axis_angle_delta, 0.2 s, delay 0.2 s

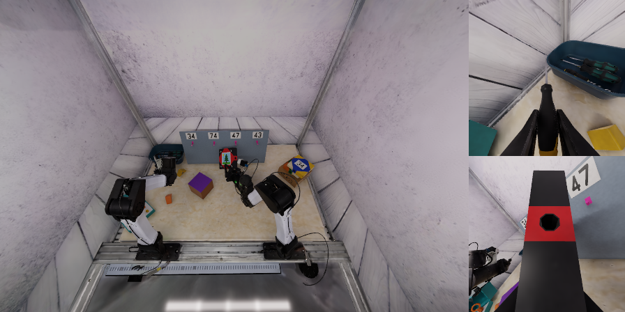R 413 -29 168, 85 52 6, 45 -68 -58, 30. L 430 399 117, 58 68 -46, 67 -71 -21, 25. Camera -142 -67 893, 66 0 -75, 0 -100 0

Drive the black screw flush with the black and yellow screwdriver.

right position: 0.0 0.0 0.0; gripper: 0.0
left position: 0.7 3.2 -6.0; rotation: -0.22 -0.70 0.68 18.1; gripper: 0.0
